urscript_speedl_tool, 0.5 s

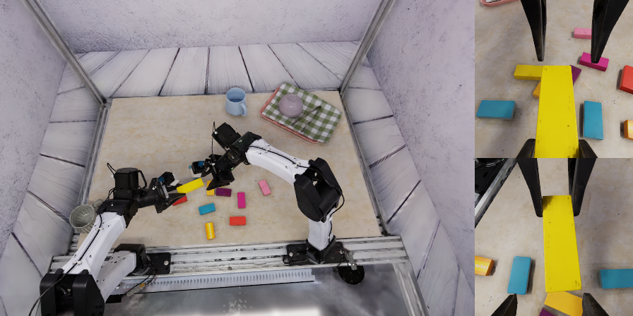R -104 822 353, -65 71 -27, -39 0 92, 51. L -197 833 321, 78 49 39, 44 0 -90, 29. Camera 955, 0 88 48, 100 0 0

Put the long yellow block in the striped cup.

speedl(in_tool([-0.001, -0.014, -0.080, 0.00, -0.26, 0.02]), a=5) # right
rq_move(108) # right
speedl(in_tool([-0.039, -0.092, -0.200, 0.18, -0.77, -0.16]), a=5) # left
rq_move(202) # left
